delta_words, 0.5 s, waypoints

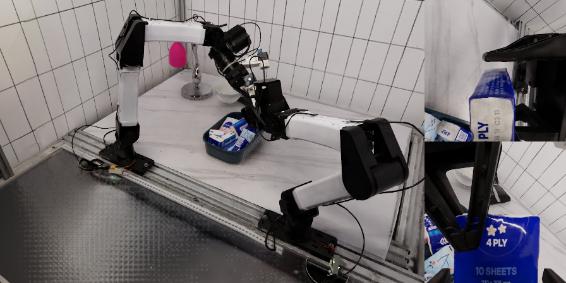R 162 506 873, 7 33 94, 88 -46 10, 75. L 124 486 901, 56 57 -60, -23 -59 -77, 20. Camera 718, 0 59 81, 100 -1 0

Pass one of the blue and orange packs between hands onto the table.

R down 1 tipaway 0 close 39 L right 0 close 12
